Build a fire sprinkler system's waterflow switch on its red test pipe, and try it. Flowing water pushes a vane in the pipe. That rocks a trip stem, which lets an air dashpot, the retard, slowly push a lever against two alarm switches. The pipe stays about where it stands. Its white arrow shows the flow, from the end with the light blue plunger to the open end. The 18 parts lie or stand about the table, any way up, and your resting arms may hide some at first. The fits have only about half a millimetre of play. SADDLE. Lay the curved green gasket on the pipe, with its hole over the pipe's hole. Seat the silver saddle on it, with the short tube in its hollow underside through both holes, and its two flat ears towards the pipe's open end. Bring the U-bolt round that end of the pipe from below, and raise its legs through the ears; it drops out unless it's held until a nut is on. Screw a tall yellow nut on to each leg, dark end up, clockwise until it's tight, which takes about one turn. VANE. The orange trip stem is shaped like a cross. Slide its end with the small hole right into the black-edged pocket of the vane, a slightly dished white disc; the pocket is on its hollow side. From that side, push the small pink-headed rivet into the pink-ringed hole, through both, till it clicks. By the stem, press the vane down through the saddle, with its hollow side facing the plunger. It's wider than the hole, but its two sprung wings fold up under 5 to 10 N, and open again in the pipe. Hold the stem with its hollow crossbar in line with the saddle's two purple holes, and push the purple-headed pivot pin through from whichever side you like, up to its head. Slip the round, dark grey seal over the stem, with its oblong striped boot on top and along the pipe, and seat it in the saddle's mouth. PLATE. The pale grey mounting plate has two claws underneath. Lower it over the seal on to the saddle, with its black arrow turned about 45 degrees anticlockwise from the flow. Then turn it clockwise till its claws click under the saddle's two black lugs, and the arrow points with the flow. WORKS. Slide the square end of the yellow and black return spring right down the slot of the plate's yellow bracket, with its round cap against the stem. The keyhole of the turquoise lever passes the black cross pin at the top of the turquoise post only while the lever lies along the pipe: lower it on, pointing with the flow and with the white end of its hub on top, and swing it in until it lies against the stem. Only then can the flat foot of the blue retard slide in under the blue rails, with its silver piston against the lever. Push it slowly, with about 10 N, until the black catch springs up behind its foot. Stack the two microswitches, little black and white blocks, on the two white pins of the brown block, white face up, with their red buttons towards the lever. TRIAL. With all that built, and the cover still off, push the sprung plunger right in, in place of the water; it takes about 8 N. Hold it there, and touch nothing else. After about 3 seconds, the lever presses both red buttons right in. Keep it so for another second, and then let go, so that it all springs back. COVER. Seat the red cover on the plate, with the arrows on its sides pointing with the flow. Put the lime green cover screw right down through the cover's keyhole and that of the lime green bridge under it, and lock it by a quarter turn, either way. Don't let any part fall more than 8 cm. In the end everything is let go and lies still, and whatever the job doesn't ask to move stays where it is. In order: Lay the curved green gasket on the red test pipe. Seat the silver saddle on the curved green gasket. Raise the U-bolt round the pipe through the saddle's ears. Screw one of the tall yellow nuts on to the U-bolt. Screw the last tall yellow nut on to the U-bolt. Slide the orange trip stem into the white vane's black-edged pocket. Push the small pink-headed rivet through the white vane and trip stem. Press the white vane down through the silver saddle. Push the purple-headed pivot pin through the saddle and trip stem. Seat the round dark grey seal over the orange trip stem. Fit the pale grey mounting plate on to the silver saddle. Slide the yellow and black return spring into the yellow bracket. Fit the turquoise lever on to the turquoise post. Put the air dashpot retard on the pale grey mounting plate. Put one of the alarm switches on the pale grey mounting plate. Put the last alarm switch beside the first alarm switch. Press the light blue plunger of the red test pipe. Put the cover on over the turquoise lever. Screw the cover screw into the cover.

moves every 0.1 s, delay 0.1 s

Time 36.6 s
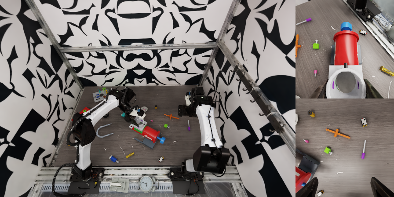C551 R555678361490595530599511500083 L485690351560571464448501415053

hold
L498499498501500502490
L497498497
L497498497
L497497498
L498496498
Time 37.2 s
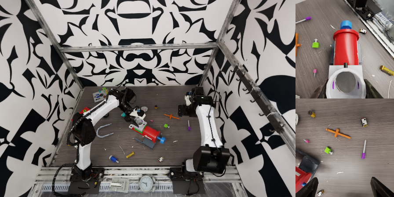C551 R555678361489595530599511500083 L485691351559572464448501415053

L499496498
L499496497
L499495497
L498495498
L498495498
L499495498
L499495498
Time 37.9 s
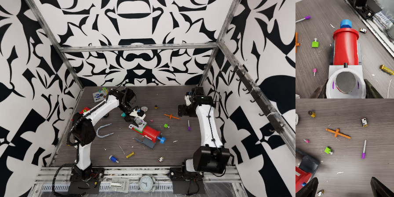C551 R555678361489595530599511500083 L484691351559573465448501415053

L499497499
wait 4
L501500501
L502500502
L501501502
L501500502
L502500502
L502500502
L502500502
L501501503
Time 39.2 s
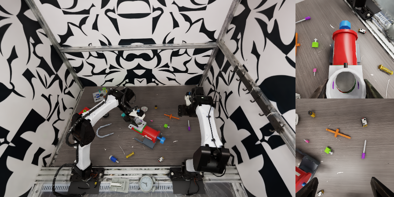C551 R555678361489595530599511500083 L484690350559573465448501415053

L501501502
L501502501
L501502501
L501503501
L501503501
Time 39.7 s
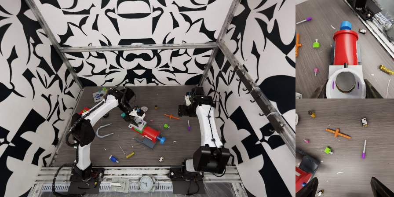C551 R555678361489595530599511500083 L484689350559573466448502415053

L501504500
L500504500
L501504499498501500490
L502505498
L502504498
L502502498
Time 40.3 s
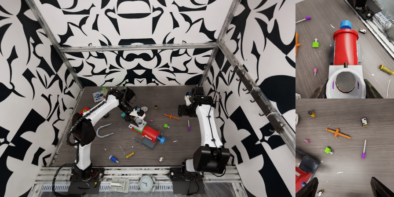C551 R555678361489595530599511500083 L484690351559573465448501415053

L501501498
L501501498
L501502498
L501503498
L501503498
L501504498
L501505498
L501505497
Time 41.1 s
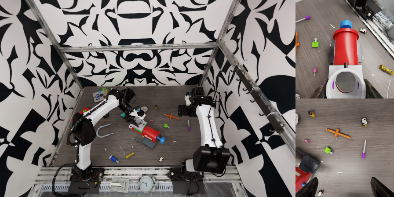C551 R555678361489595530599511500083 L484691351559573465448501415053

L501505497
L502504497
L502504497
L502504497
L501504497
L501504497
L500504497
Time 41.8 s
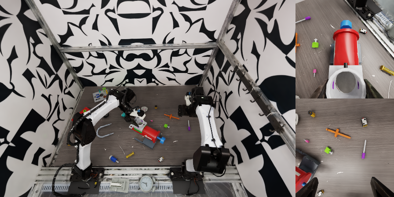C551 R555678361489595530599511500083 L485692350560572464448501415053

hold
L500497500
L499496500
L499496500
L500496500
L499496500
L499496500
L500496500
L500497500
L500497500
L500498500
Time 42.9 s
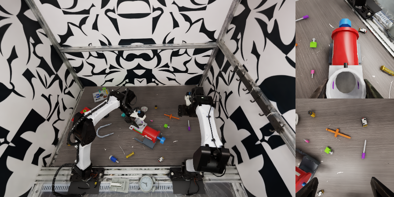C551 R555678361489595530599511500083 L485694350559572464447500415053

L500499500
L500500500
L500501500
L500503500
L500504500
L500504500
L500504500
L500504500
L500503500
L500503500
L500503500
L500503500
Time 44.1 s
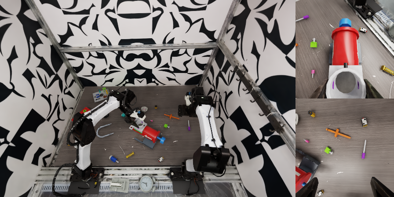C551 R555678361489595530599511500083 L485694350559572464447501415053

L500503500
L500503500
L500503500
L500503500
L500503500
L500503500
R496495499 L500503500499500501514
R492490499 L500503500499500501512
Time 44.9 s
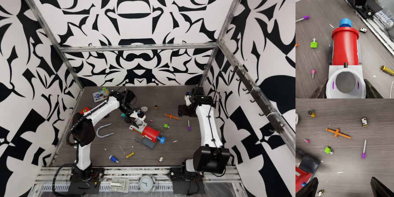C551 R555678361489595530599511500083 L485694350560572464447502415053

R480489499 L497497503499500501511
R472487502501500500500 L494491505
R467486514502493499493 L490484507499498502500
R469485525502487499493 L487480507499496503500
R463487539503479499488 L475483508497487507500
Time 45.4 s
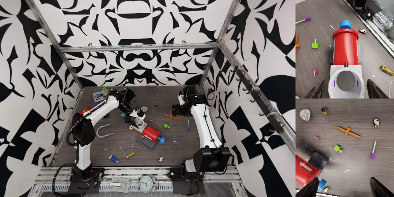C551 R542674363485594529599513510076 L484690351560572465448502415065

R456493545503471499492 L465485509495478512500
R444498542503465499490 L450483508494469515500
R438500538504462500494 L440479508494462517500
R434503530504461500491 L434480509494458516500
R432506524504461501494 L432484511494456516500
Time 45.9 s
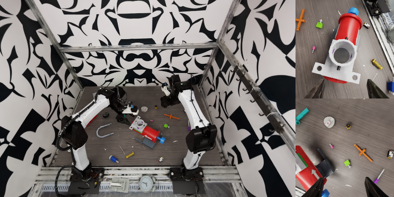C551 R523673379476594525589511544062 L469687354558578477476490404065

R431511516504462501491 L432490511494455516500
R429515510504462502494 L432492511494455515500
R429518502504463502492 L432493510494455514500
R429520498504464503495 L432492510495454513500
R430522492504466503493 L433493508495454511500
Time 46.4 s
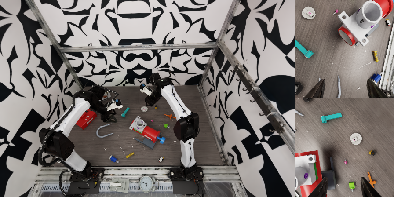C551 R495679385465593514558509581049 L442684358549587500532482407065

R431523488504467504495 L434494507496453511500
R433525483505468504493 L435494506496453509500
R434526480505468505495 L436493506497453509500
R436527476505470506495 L439494506498453508500
R436529474505471506500 L442494506499453508500
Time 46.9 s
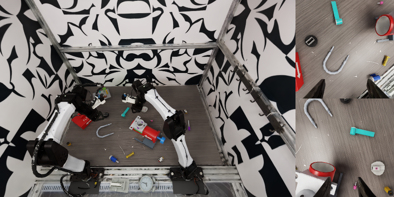C551 R468689376460592501520508598039 L416684361533593518580482442065

R439531470505472506500 L450494505501455507500
R441534466504472506500 L456493506502457506500
R445538463503474506500 L470493505503466505500
R448541461502475505500 L480492506503474504500
R452540464501478505500 L487493505503483503500
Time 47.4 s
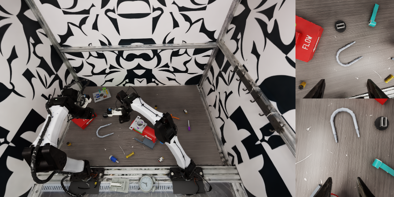C551 R446699361457590491484503599037 L401684362517595527598487486065

R455537468501481505500 L490493504504489503500
R454535480500488504500 L492493503504493503500
R451531490500494503500 L493492503504495503500
R458525499500497503500 L494492503504497503500
R471521499 L494492503504497503500
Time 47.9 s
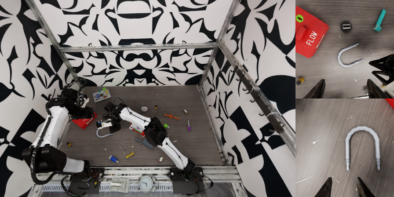C551 R427712351456588484465499594037 L399684362513595528599488496065

R489515498 L495492503503498502500
R497509500 L497494503502499502500
R500507500 L498496503
R500507500 L499496503
R499507501 L499497502
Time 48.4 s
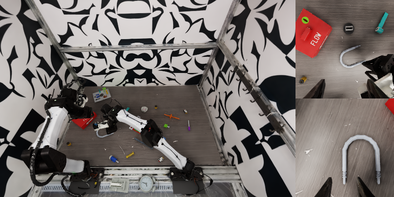C551 R422714350455588484464499593037 L397683362510595531599490498065

R499507501
R499507501
R501507500
R501504499
hold
